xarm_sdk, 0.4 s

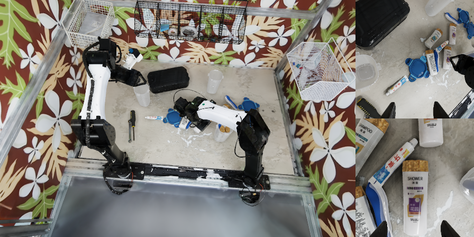R 270 -61 79, 32 -28 -90, -66 -75 0, 58. L 341 234 291, 32 -57 -76, -48 -79 38, 40. Camera -178 43 944, 47 2 -88, 7 -100 2
right.set_servo_cartesian([269.5, -60.7, 79.0, 179.9, -25.4, -41.1])
right.set_gripper_position(524)
left.set_servo_cartesian([340.7, 234.2, 290.9, 153.1, -31.9, -16.5])
left.set_gripper_position(357)

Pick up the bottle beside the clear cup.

right.set_servo_cartesian([272.6, -60.1, 42.6, 181.1, -24.8, -42.0])
right.set_gripper_position(534)
left.set_gripper_position(436)
